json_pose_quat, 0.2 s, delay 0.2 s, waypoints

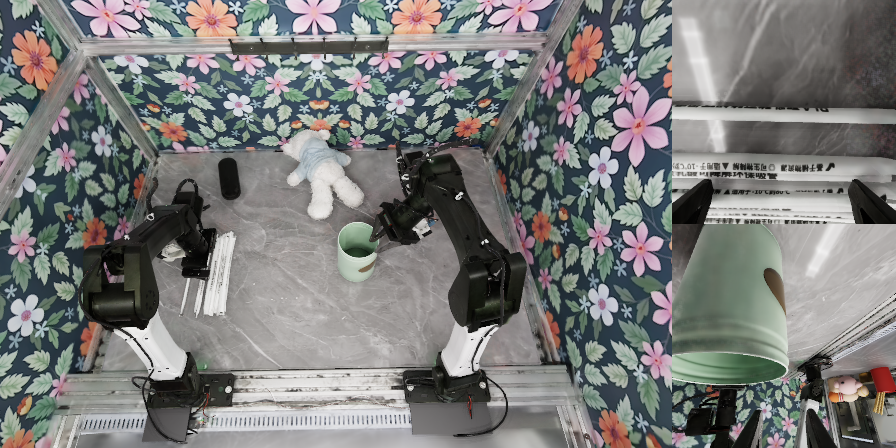R 289 -144 200, -23 56 -80, -95 -32 5, 30. L 331 318 20, -1 -1 -100, 100 0 -1, 96. Camera -82 -48 941, 50 0 -87, -2 -100 -1
{"right": {"position": [0.289, -0.144, 0.200], "rotation": [0.164, -0.765, 0.560, 0.272], "gripper": 0.030}, "left": {"position": [0.331, 0.318, 0.020], "rotation": [0.001, -0.708, -0.706, 0.005], "gripper": 0.096}}

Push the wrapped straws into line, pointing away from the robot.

{"right": {"position": [0.288, -0.144, 0.201], "rotation": [0.160, -0.763, 0.562, 0.277]}, "left": {"position": [0.329, 0.264, 0.020], "rotation": [0.001, -0.708, -0.706, 0.004]}}
